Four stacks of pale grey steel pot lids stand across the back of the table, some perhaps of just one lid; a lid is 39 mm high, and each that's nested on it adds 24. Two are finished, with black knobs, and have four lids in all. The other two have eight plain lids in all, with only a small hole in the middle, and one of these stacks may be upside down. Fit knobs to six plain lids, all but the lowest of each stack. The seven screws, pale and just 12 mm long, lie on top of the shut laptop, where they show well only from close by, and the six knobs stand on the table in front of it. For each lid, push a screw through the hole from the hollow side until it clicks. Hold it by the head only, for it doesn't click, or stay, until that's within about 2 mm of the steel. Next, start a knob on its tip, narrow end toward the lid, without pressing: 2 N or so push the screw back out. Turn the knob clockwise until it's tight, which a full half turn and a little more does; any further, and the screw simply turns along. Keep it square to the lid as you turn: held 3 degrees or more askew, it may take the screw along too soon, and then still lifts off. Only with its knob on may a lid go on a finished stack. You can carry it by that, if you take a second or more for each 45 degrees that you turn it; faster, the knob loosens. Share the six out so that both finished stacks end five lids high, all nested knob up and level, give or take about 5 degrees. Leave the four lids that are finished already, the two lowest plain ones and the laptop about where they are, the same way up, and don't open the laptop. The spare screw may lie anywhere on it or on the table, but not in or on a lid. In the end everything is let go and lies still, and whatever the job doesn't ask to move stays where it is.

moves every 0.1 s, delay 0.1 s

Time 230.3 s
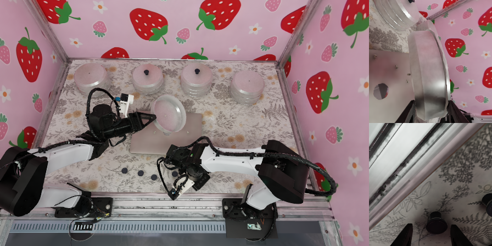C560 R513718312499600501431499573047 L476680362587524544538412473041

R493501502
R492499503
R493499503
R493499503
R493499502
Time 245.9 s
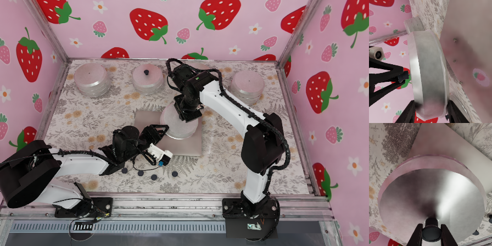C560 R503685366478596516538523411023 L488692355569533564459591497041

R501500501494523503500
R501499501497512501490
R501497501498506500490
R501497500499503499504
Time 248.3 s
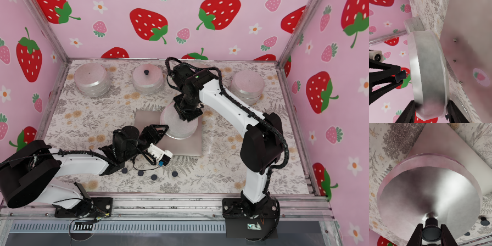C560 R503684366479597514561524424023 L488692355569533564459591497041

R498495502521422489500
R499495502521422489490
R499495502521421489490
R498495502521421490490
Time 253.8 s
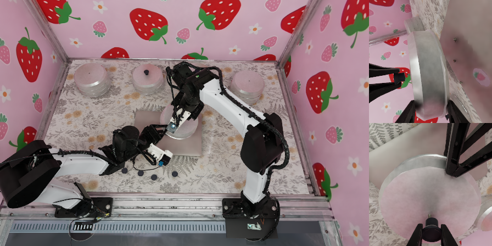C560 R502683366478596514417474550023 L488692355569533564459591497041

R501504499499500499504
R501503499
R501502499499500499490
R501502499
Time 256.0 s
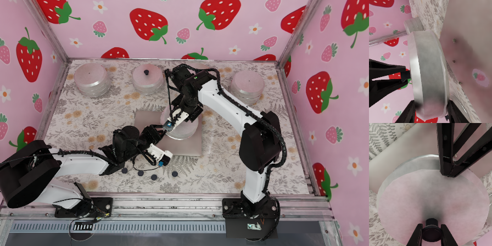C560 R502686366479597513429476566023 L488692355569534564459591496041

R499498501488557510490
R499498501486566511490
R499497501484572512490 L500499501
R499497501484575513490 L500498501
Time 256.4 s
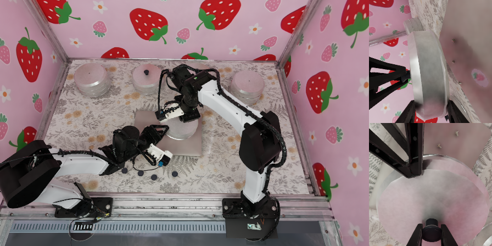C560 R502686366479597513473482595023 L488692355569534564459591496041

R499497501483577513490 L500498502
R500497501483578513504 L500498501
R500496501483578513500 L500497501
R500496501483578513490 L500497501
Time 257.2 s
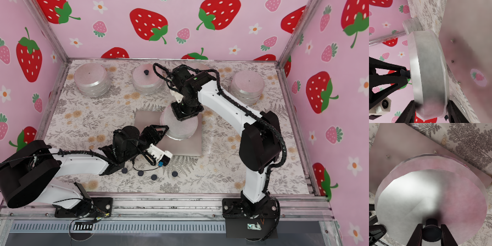C560 R502687367478597513592516535023 L487693355569535564458591496041

R501496502483579512500 L500497501
R501496501483579512490 L501497501
R501496501483578512490 L501497501
R501496501483578512490 L501497501
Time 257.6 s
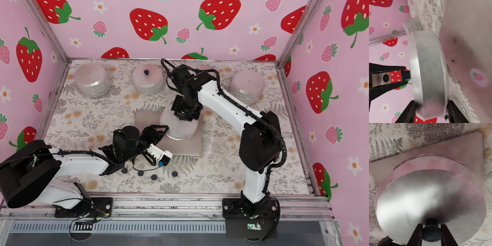C560 R502687367478597513589525461023 L487693355569535564458591496041

R501496501483578511504 L501497501
R501496501485568510490 L501497501
R501496501488558508493 L501498501
R502495501492539506493 L501498500
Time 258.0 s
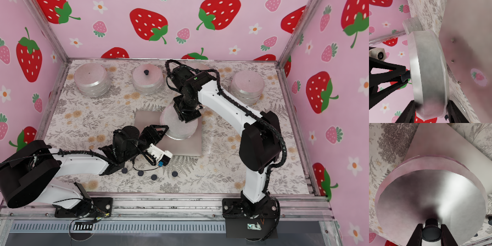C560 R502687366479597514540521411023 L487693355569535564458591496041

R502493500496524504493 L501498500
R502492500499513502490 L501498500
R502491500500507501490 L501498501
R502491501501504501490 L501498500
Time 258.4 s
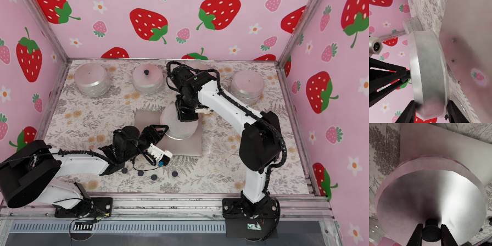C560 R502687366479597514517517403023 L487693355569534564458591496041

R502491501501503501490
R502492500501502501504
R502492500
R501493500501502500490
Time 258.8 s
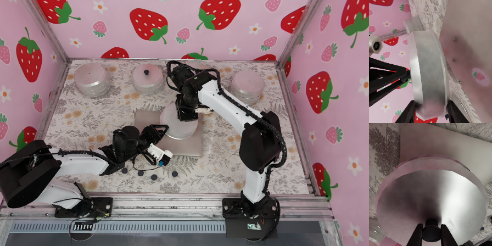C560 R502686367478597514515517403023 L487692355569534564459591496041

R501493500
R501495499
R501497500 L500503499
R501498500 L499504499
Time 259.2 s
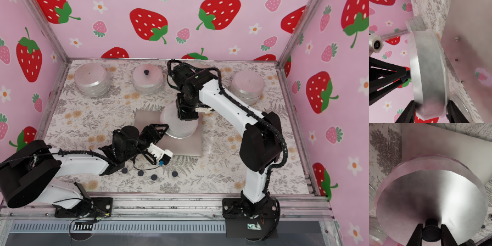C560 R503685367478596515513518402023 L488691356569532565460592497041

L499505499
L499505499
L499505499
L499505499
L499504499
R500500500501500500504 L500504499
L499504499
R500500500501500500490 L499504499
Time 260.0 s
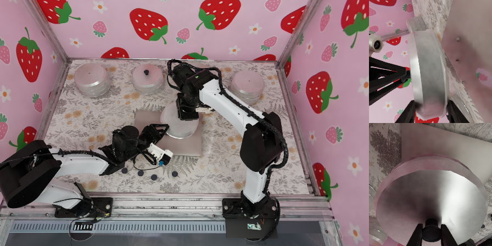C560 R503685367478597514513517402023 L488691356570532565460592498041

L499504499
L499504499
L499504499
L499505499
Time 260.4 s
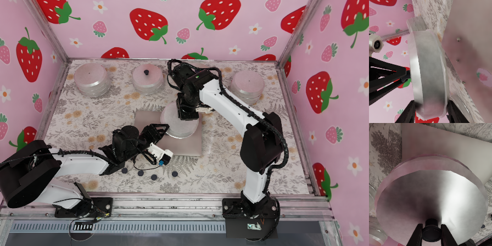C560 R503684367478597515513518402023 L488691356570532564461592498041

R500501500500500500504 L498505499
R500501500500500500490 L498505500
R500500500500500500493 L498504500
R500500500500500500493 L498504500
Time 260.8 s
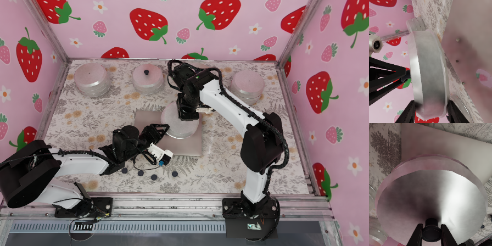C560 R503685366479597515513518402023 L488691355570532564460592498041

R500500501500500500493 L498503500
L498503500
R500499500 L499503499
L499503500
R500498500 L499503500
R500497500 L499503500
R500497500 L499503499
R500497501 L499503499
R499497501 L499503499
R499497501 L499503499
R500497501 L499503499
R499497501 L499503499
R499497501 L499503499
R499497501 L499503499
R499497501 L499503499
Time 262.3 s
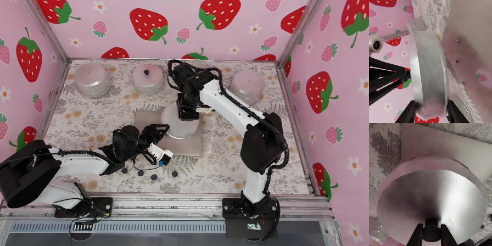C560 R503684366479597515513518402023 L488691355570532564460592498041

R499498501 L499503499
L499504499
L499504499
L499504499
L499504499
L499504500
L499504500
L499504500
L499504499
L499504500
L499504500
L499504500
L499504499
L499504499
L499504499
L499504499
R500500500500500500517 L499503500
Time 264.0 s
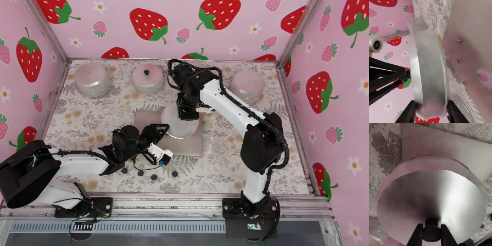C560 R503684366479597515513518402023 L488691355570532564461592498041

R500500500500500500517 L499503500
R500500500500500500512 L499502500
R501503499 L504487502503501495490
R502504498 L506478504506501492490
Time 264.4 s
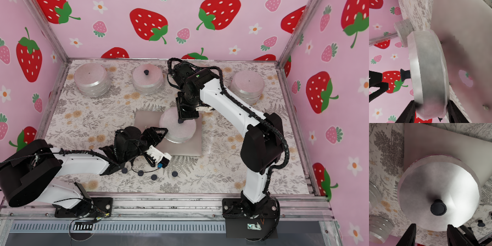C560 R503683367478596516513519403039 L486697354566541563453588492041

R502504498 L507477504506501492490
R503505496 L507478503506501492490
R504505495497500498500 L506481503505501493490
R506502493496500498500 L505484502504501495490
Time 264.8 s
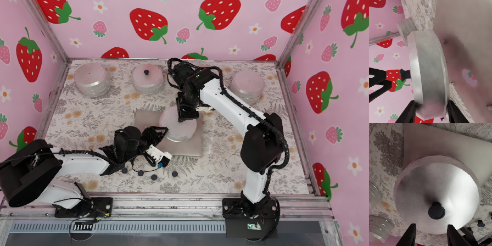C560 R503683367478596515513518402039 L487695355567538564456589494041

R506498492496499498500 L504490500502502496490
R505487494500496501500 L503495499500502498490
R503477497503493504500 L501499500498502499490
R504471500512480506491 L494496513497498499490
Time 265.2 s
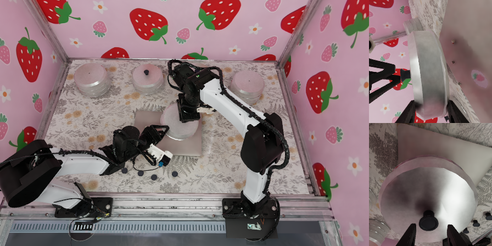C560 R504683364479597512514515402039 L488693355570534563459591496041

R505469501519468507491 L487492526496495497490
R513479498525456504494 L478483547497489494490
R517491496528449501500 L474477560498486492490
R517501495531445497500 L471480568499484491490
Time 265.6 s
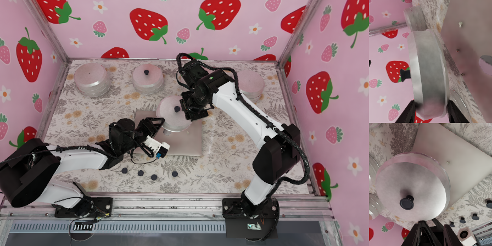C560 R507674362470593520540532414031 L483688365566531568464593493041

R516503496534443496500 L469488570498483491490
R515504497538442494500 L466497569497482491490
R515504498540442493500 L464499570498481491490
R514506499542443491500 L464501570499481491490
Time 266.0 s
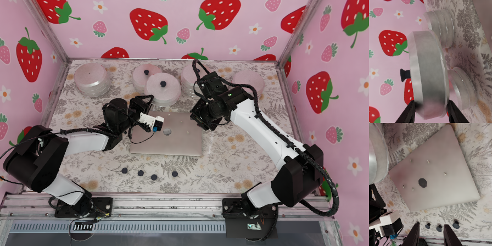C560 R516677356462589527577546456030 L472684388553526581474596485041

R514508499543444490500 L463504571499481491490
R514511499544446488500 L464510567499481491490
R514512499546446487500 L465514564499482491490
R513514499545449486500 L474518548497487493490
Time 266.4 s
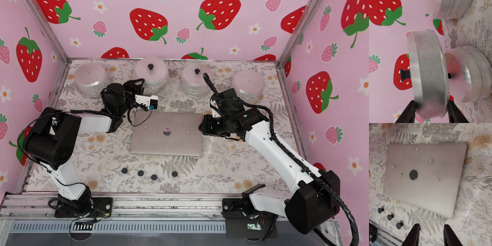C560 R523682351456583535590541516030 L462686410539523589486597481041

R513516499544451484500 L482519534496491495490
R511517499535460485500 L491513518497495497490
R511516499527469486500 L496508510497497498490
R505508502518480491500 L497506506498498499490
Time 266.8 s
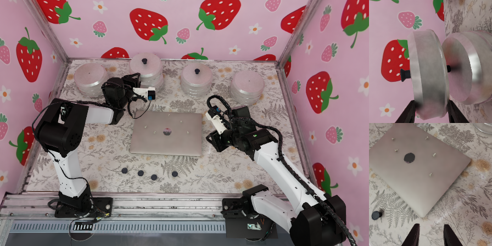C560 R530690347453578542578514561030 L457690420533524591492597478041

R500502505512487496500 L497506506
R497498507508493499500 L497506506
R497498507506496501500 L497506506
R497498506504497501500 L497506505
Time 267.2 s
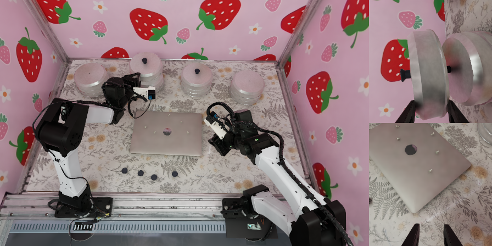C560 R531692346453577543570503571030 L457690420533523591493597478041

R497499506504498502500 L496507502
R497499504503498502500 L497506501
R498500503 L498504500
R498499501 L499503500
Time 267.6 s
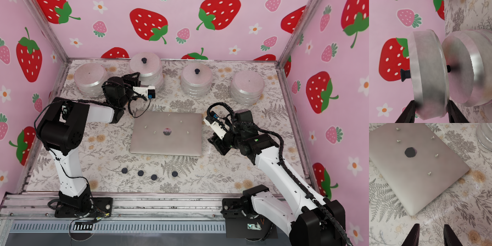C560 R531691347452575545569501573030 L456691421532524592493597477041

hold
hold
hold
hold
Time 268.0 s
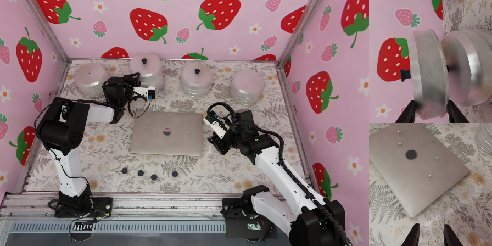C560 R530691348451574545568500573030 L456692421532525591493597476041

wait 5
L501497501503500499490
L501494502506500499490
L501500503508500498490
L501505502509500499490
L501513500507500499490
L500518498505500500490
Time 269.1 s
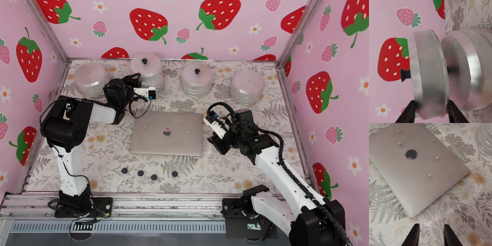C560 R530691348451574545568500573030 L457694423532521592494598480041

L500518496503500500490
L500517494
L500514494501500501490
L500512494
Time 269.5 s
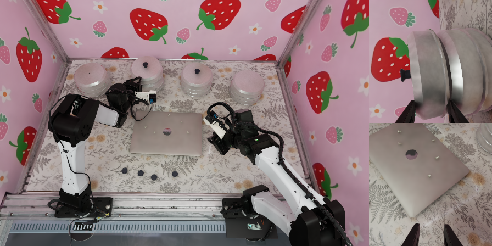C560 R530691348451574545568500573030 L457701423532520593495598481041

L500511494500501501490
L500513493498501502490
L500513493497501502490
L500512493498500502490
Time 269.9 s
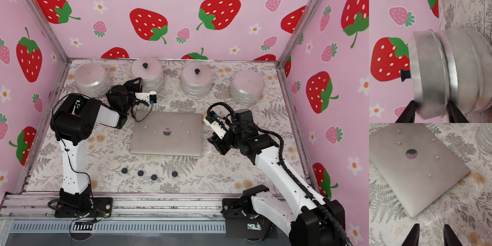C560 R530691347451575545568501573030 L457701423532519593495598482041

L500511493498500502490
L500511493498500502490
L500511493498501502490
L500511493498501502490
L501510494
L501506496
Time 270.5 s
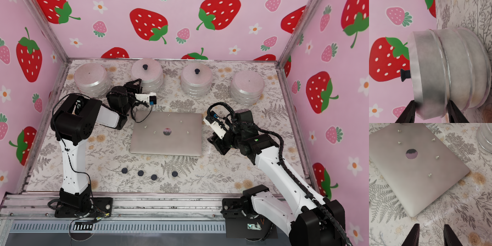C560 R530691347451575545568501573030 L456704422532521593494598480041

L501500498
hold
hold
hold
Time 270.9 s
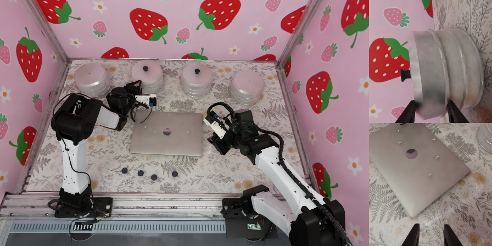C560 R530691347451575545568501573030 L456705422532521592493598480041

hold
R501498514506507497500 L500499500499500500527
R502495527513513495500 L500499500499500500527
R493496536519521497500 L500500500499500500518
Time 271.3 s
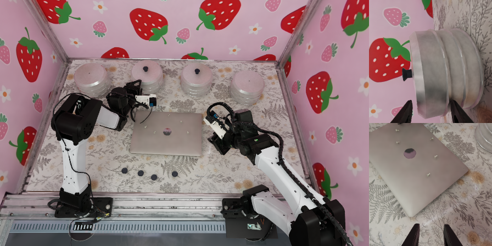C560 R531692348454575547570499571030 L456705422532521592493598480057

R485495541523527500500
R477496540524530506500 L500499500
R474494540526533512500 L500498500500500500500
R475491538526533517500 L499496498
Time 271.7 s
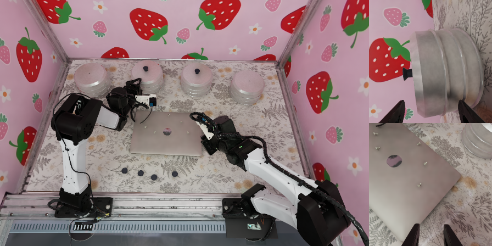C560 R524698354466570563580486559030 L456705422532521592493598480066

R476488536526532522500 L498494495501500499500
R478485534525530525500 L493493488500499500500
R479484531524528527500 L488490483500498500500
R480487527522524527500 L472488482499494500506
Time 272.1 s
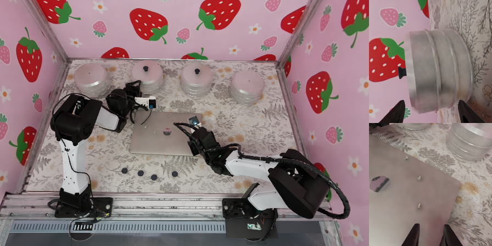C560 R516705360477557579592486536030 L455706419532524592492597478066

R482490523520521526500 L456491484497490500506
R487495517515516521500 L434495489495485501500
R490498512512512517500 L421500492493482500500
R494499508507507511500 L416502493492481500500
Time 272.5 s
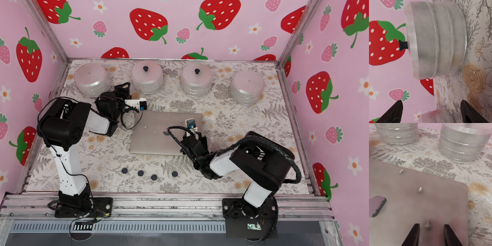C560 R511711364484544588598496520030 L441704414522526594494596474072

R497503503503504506500 L417504492492481499500
R498498503503502504500 L422504491492482499500
R499496503503502503500 L426503491493483498500
R499495503503502503500 L443498494496487498500
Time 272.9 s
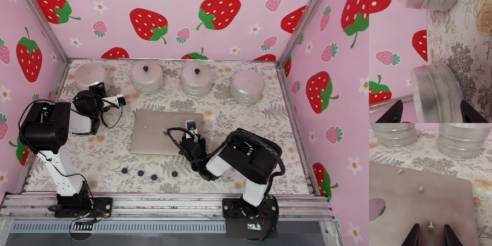C560 R510713364484543589598500517030 L412704414500532595500595468072

R499494502503502503500 L459493497500490499500
R499494502503502502500 L480492501501495499500
R499494502503502502500 L493491503
R500495502502501502500 L498491503
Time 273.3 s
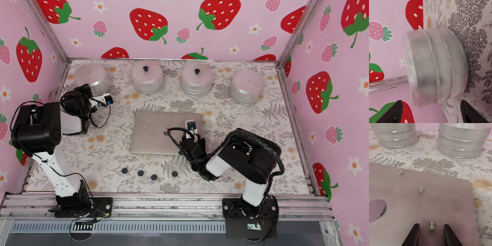C560 R510713364484542589599501517030 L399704412490535593504594466072

R500497502 L500491504
R501498502 L500491504
L500491504
L499491504
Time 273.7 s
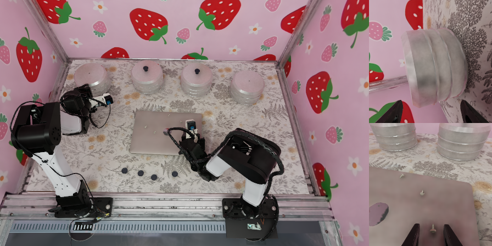C560 R509712365484540590599503517030 L399704412490535593504594466072

L499493503
L500497501
hold
hold
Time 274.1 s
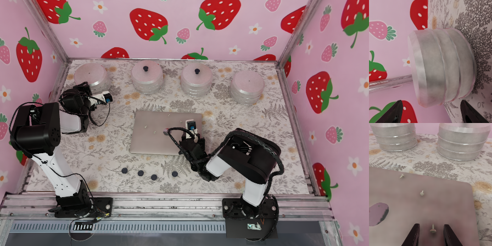C560 R509712365484540590599503517030 L398702413489533594504594467072

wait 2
R500502500500500499493 L500500503501501500500
R500504500499500499493 L499499505
R501507501 L498500509502501500500
R502509502499501498500 L497503512
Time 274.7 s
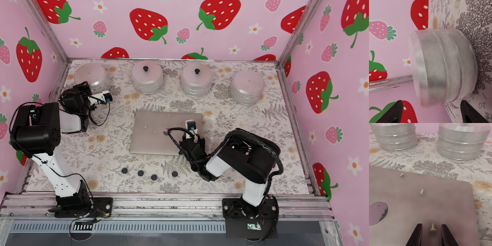C560 R509712364484541590599502517024 L398701414489532594505595468072

R502508502 L497509511
R501505502499501499500 L497516509
R500501503 L498518506
R500501503 L499516505
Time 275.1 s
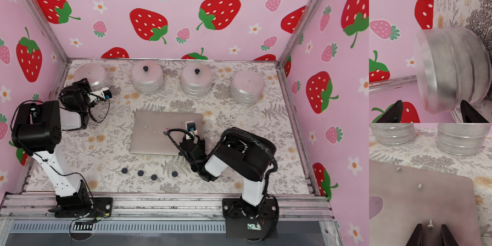C560 R510715364485542589599500516024 L398701417489531594504595469072

R499501503500501500492 L500511504
R499501502500501500492 L500509503
R499501502499501499495 L500509502
R500501502 L500509502
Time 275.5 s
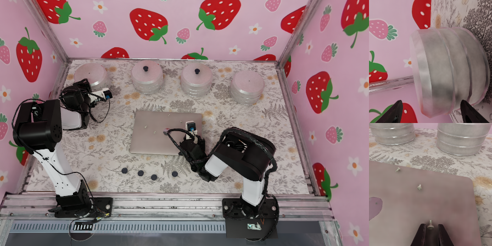C560 R510715364485542590599501516017 L397702418489531594505595469072

R500501502 L500509502
L500509502
L500508501
L500504500
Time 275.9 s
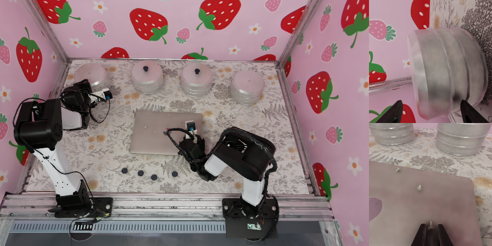C560 R510715365486542589599500516016 L397704418490532594505595469072

hold
hold
hold
hold
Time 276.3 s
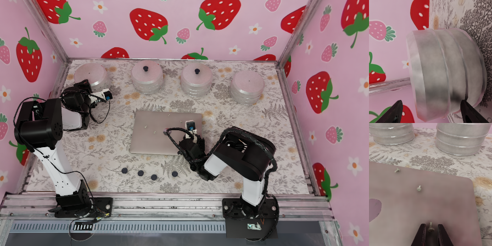C560 R510715365486542589599500515016 L397704418491531595505595469072

hold
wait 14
R500501500500499500490 L500501500499499500485
R500501500500499500490 L500501500500499500485
L500501500500499500470
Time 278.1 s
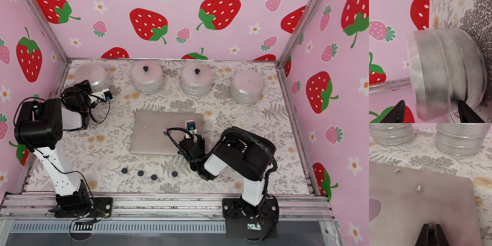C560 R510715365486543589599500515008 L397704418491531595504595469062

L500502500500499500477
L500502500499500500488
R499500499 L501502500499500500494
R498493500502499502500 L501502500499500500494
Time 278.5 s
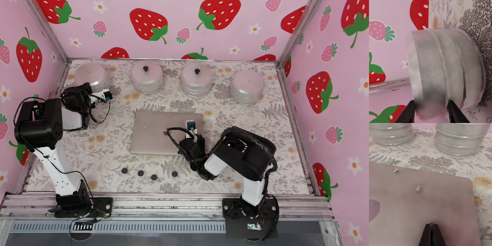C560 R510715365486543589599500515005 L397704418490531594504595469042

R497487501503499504500 L501503500499500500494
R495480501504499505500 L501502500499500500504
R493473503506500507500 L501502500
R492472504506500508500 L500502499
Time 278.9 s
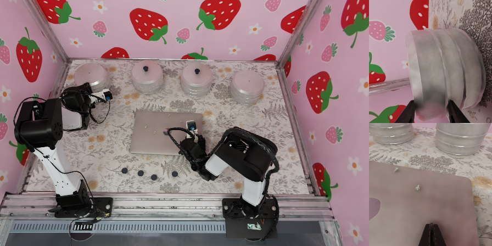C560 R510714365486543589599501516005 L397704418490531594504595469042

R493475504506500507500 L501501499
R494481504505500506500 L501498498501500500490
R494484503504500505500 L501496497
R494485503504500505500 L501485497503500501490
